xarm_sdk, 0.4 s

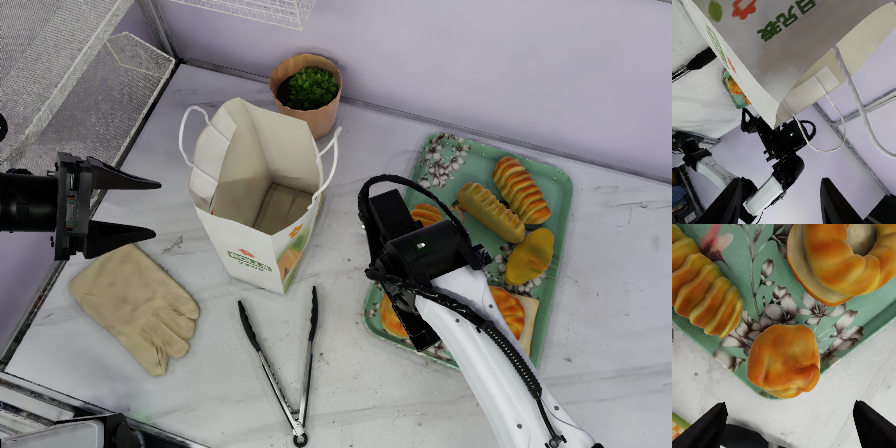R 333 -58 116, 11 -13 -99, -71 -71 1, 91. L 288 278 324, 43 -72 -54, 81 5 58, 49. Camera 144 6 789, 38 12 -92, 30 -95 0
right.set_servo_cartesian([332.7, -58.4, 116.1, 179.2, -9.5, -45.0])
right.set_gripper_position(842)
left.set_servo_cartesian([287.7, 277.6, 324.1, 132.9, 37.2, 60.3])
left.set_gripper_position(454)

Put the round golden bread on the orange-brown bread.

right.set_servo_cartesian([334.2, -56.0, 67.2, 178.9, -9.5, -45.4])
right.set_gripper_position(848)
left.set_servo_cartesian([287.7, 277.6, 324.1, 132.8, 37.1, 60.2])
left.set_gripper_position(461)
